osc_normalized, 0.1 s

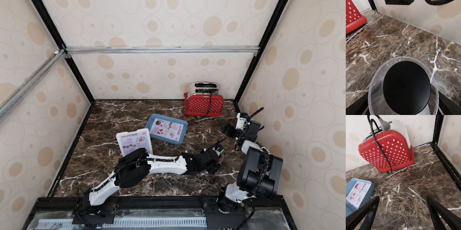R 383 -396 137, 85 16 -50, -3 -94 -35, 93. L 212 -284 74, 48 -62 -62, -80 -59 -2, 78. Camera -147 -51 861, 65 -1 -76, -1 -100 1

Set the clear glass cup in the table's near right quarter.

[0.000, 0.000, 0.000, 0.000, 0.000, 0.000, -1.00, 0.003, -0.002, 0.001, 0.000, 0.000, 0.000, 0.20]
